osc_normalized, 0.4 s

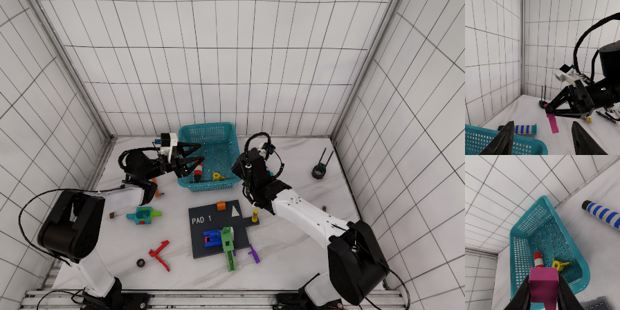R 405 -97 227, 87 21 -45, -17 -73 -66, 25. L 389 48 294, 30 -94 18, -95 -29 6, 57. Camera -123 -60 886, 65 0 -76, 0 -100 0

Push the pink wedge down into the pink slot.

[-0.001, 0.192, 0.195, 0.056, -0.191, 0.048, 0.71, 0.002, -0.002, -0.003, 0.000, 0.008, 0.000, -0.22]
